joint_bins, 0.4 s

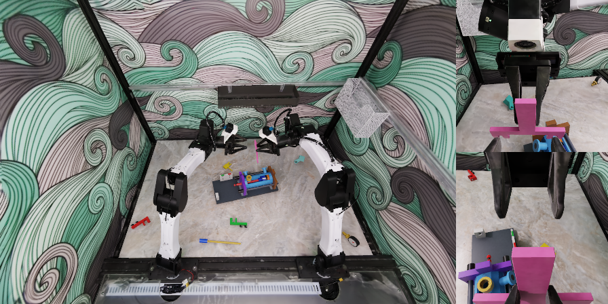R joints 11 124 121 -60 -59 -63, 454 -72 246, 7 89 -46, 100 -4 6, 21. L joints -17 122 100 5 74 19, 453 -3 280, -3 -100 -7, -100 4 -6, 42. Camera -114 61 905, 64 1 -77, -1 -100 -2

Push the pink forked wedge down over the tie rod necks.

128 128 128 129 128 129 0 128 128 128 128 128 128 113
